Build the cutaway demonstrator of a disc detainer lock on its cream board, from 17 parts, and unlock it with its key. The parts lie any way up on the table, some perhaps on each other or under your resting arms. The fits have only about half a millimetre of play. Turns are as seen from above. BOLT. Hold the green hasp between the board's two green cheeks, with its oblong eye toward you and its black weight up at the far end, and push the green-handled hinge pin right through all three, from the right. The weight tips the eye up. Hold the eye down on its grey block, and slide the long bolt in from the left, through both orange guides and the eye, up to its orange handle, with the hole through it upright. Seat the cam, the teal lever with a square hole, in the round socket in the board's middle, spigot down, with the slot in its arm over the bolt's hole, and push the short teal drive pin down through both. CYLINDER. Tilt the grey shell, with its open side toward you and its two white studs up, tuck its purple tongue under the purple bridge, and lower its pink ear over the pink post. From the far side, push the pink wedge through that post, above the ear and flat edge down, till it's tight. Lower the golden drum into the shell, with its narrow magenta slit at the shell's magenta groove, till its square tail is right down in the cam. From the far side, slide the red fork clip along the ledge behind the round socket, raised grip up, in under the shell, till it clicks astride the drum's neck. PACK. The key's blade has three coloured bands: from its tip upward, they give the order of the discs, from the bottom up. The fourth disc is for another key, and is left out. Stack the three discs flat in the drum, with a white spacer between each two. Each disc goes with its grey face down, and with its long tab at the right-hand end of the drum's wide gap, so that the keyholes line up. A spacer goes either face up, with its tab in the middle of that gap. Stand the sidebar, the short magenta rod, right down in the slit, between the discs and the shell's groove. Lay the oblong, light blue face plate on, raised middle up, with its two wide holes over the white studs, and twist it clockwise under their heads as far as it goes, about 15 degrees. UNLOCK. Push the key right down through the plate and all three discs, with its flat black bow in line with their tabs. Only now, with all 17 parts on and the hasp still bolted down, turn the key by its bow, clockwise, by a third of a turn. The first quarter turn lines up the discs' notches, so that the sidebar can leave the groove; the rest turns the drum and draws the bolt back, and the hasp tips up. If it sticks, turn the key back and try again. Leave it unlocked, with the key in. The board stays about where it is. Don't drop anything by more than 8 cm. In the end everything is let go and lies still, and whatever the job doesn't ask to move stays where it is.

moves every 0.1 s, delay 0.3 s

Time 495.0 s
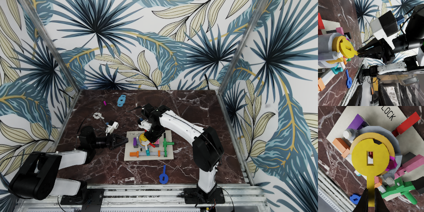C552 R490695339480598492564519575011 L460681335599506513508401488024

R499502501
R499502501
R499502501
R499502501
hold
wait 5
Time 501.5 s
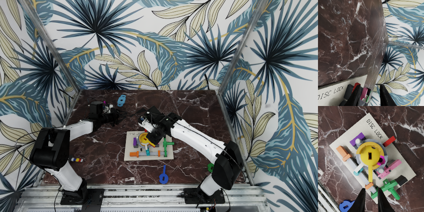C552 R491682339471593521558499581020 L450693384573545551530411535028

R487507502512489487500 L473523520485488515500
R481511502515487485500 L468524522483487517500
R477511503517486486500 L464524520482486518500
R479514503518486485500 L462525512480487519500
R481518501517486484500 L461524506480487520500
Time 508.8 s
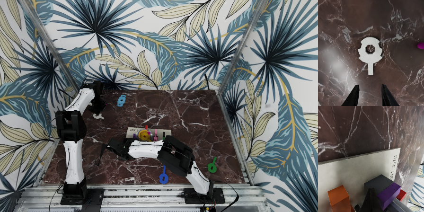C552 R460714346497576565501435576000 L400707396483598509542499591033

R507492499499502501500
R505492498
R505493496498502501500
R504492497
R503493501500502502500
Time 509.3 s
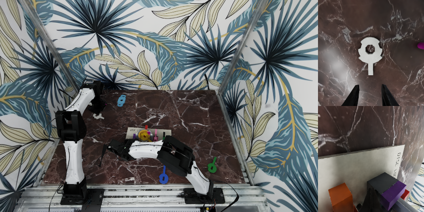C552 R462716345500577564500436577000 L400707396483598509542499591033

R501494503501502502500
R500494504
R500494504
R500494504
R500494504
R500494503
R500494503
R500494503
R499494503
R499494502
R498494501
R498495501
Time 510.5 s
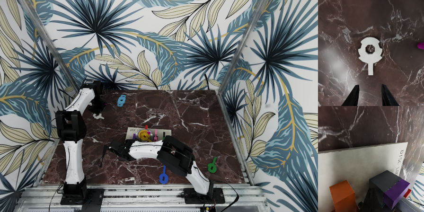C552 R463716345501577564499436577000 L400707396483598509542499591033

R498495501
R498495501
R498495501
R498495501
R499496501
R499498500
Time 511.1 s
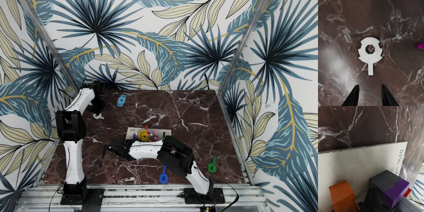C552 R463716345501577564500436577000 L400707396483598509542499591033

hold
hold
hold
R497493502501500501514 L503499500500500500511
R494485504503501503507 L505498499501500500511
R497478497502501502500 L504513500503500503505
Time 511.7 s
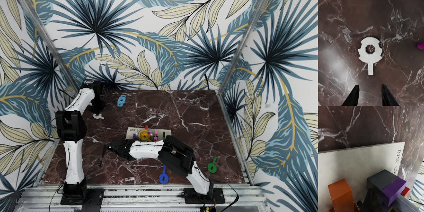C552 R463715345501577564501436577000 L400707396483598509542499591033

R500472491502502501500 L503528501505499506500
R504476487 L503531505506499508500
R503475484501500499515 L498527510506499507500
R502479481500499498515 L493519513506499506500
R501481482499499498509 L489516511504499504500
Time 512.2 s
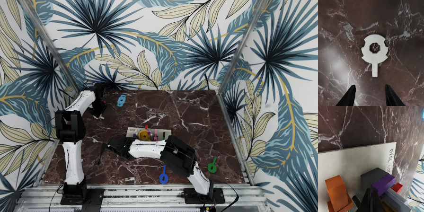C552 R462709345500576566504435575005 L401712393482598508542500591043

R500483485 L489516507501499504500
R503495489499499497500 L491517503499499503500
R506505491498499495500 L490519501498499503500
R507512492497498494500 L490521499497499503500
R507515492497498494500 L491523498496499503500
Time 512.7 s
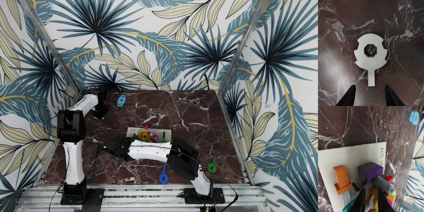C552 R461700341498575566505434575020 L402717395479597513543497590043

R506515492497498495500 L492522498496500503500
R506515492497498495500 L493519499497500503500
R506515492497498495500 L493515500497500503500
R505514492497498495500 L494512501497500503500
R505513492497498495500 L494512501497500503500
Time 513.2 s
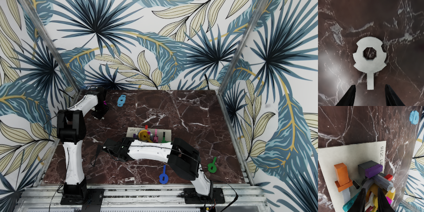C552 R462699340499575566504434575020 L401718396479597514542496591043

R503512493498498496500 L494512501497500503500
R502510494498498497500 L494512502498500503500
R501508496498499498500 L494512502498500503500
R500505499 L494512502498500503500
R499503500 L494512502498500503500
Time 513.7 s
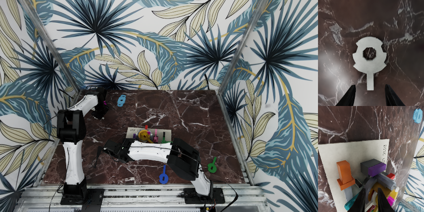C552 R463701339500576565502435576020 L401718396479597514542496591043

R499503500 L495510502498500502500
R499502500 L496507501
R499502501 L497502502
L498499502
hold
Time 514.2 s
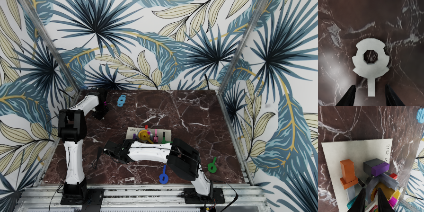C552 R463702338500577564501436577020 L400721396477597512542499591043

R499498501
R499498501
R499497501
R499498501
R499498501
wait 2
R499484500 L502499500500500499460
R499469499499500500500 L503498500500500499460
R499457499 L503497501500500498480
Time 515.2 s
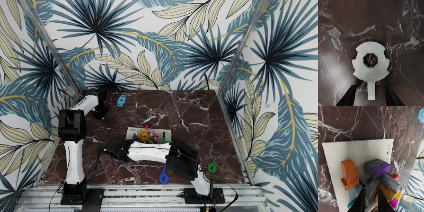C552 R463703338501577564501436577020 L399721396476596512542499591043

R502464497498499499500 L503498501500500498491
R511466501496499500500 L504499499499500498491
R518465507493498502500 L503500497499500498491
R520459512492498505500 L503501496
R525464522490497512500 L503501496
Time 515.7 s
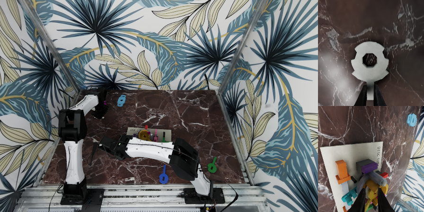C552 R460692339499577564501436577020 L399720398476596514542497591010

R528477527487496516500 L503501496
R522490518489495514500 L503501497
R518498516491493514500 L505486495498501499491
R513500515493492516500 L506471493
R515498517493492518500 L509457493499502500491
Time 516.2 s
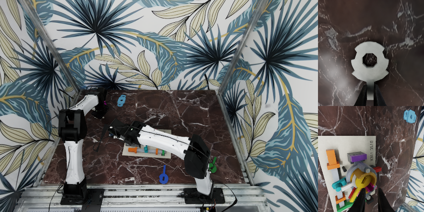C552 R470682347492584554507446584020 L400720398478597513542497591010

R519490522497493521500 L519454494501505499491
R519486522500492522500 L531453494501509498491
R518486517502490522500 L542454493501512497491
R507486511503491517500 L534463496502510498491
R507485509505491516500 L533468492501511498491
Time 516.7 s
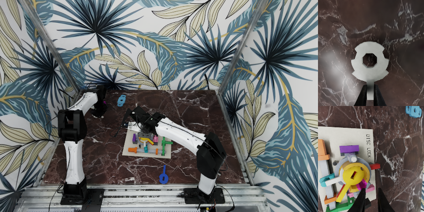C552 R481685355478587544512457590020 L401714395479597509543501590010

R511485508507490517500 L534470489500511497491
R520485508508490518500 L540467488501513497491
R517484509508493515500 L535468492502511497491
R513480508510492515500 L536467490503512497491
R512481505512491515500 L535467488502512497491
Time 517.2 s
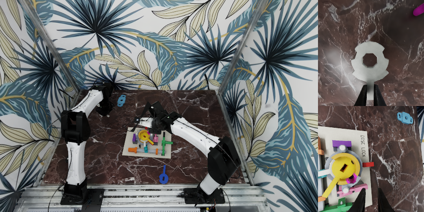C552 R489684360460581542513459590020 L414707392482598508555503584010

R519483502512490515500 L538466484501513497491
R515482503511492513500 L533469488502511497491
R512480501513491512500 L533469485502511496491
R512481498515491512500 L532469482502511496491
R518484495516490512500 L537466479501513496491
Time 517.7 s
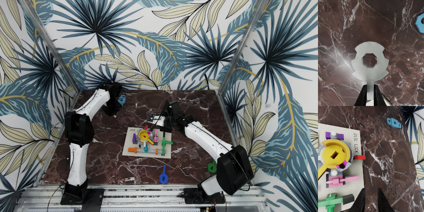C552 R500681363448571547516454588020 L429701388487599508567503574010

R514484497514492510500 L531469483502511496491
R513485498516492509500 L532471481502512496491
R513488497517492509500 L531473478501512496491
R519492495519493509500 L535472474501513496491
R515490498516495507500 L530475478501511497491
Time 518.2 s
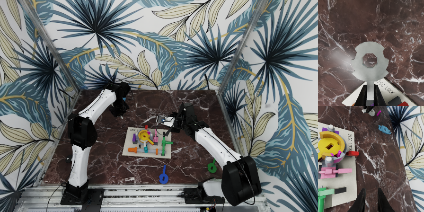C552 R508679364438559552516445582020 L441696382491599507576502564010

R509500500515494506500 L528478476500512497491
R507512502514495505500 L527480473499512497491
R511527502513496505500 L530482467498514497491
R509522502511497504500 L526483471499512497491
R502519499508497503500 L524484469498512497491
